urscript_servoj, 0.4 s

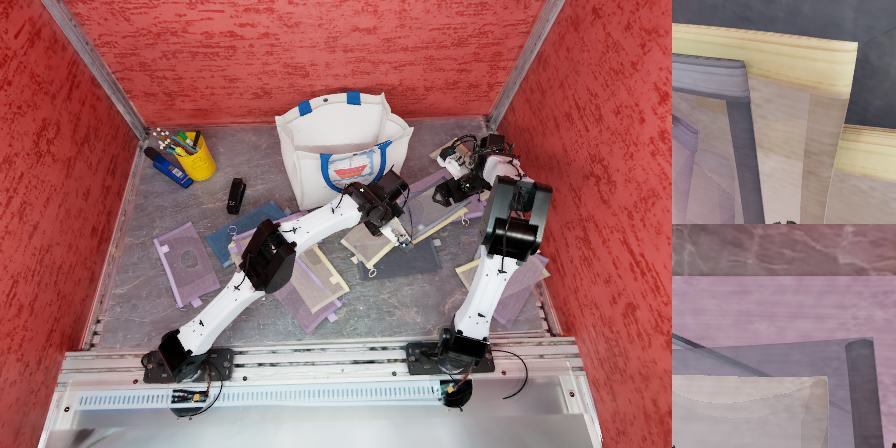R joints -17 124 88 -40 -23 -42, 455 -377 30, 31 29 -91, 49 -86 -11, 91. L joints -53 155 140 -47 4 96, 364 -204 25, 22 -41 -88, -45 76 -47, 3. Camera -115 -40 934, 47 -1 -88, -3 -100 -1
servoj([-0.2927, 2.1668, 1.5367, -0.7038, -0.4027, -0.7346]) # right
rq_move(11) # right
servoj([-0.9336, 2.7090, 2.4506, -0.8194, 0.0688, 1.6782]) # left
rq_move(247) # left

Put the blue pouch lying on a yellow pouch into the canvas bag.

servoj([-0.2658, 2.1052, 1.4300, -0.6796, -0.4056, -0.7073]) # right
rq_move(10) # right
servoj([-0.9346, 2.7390, 2.5005, -0.8662, 0.0588, 1.6772]) # left
rq_move(248) # left
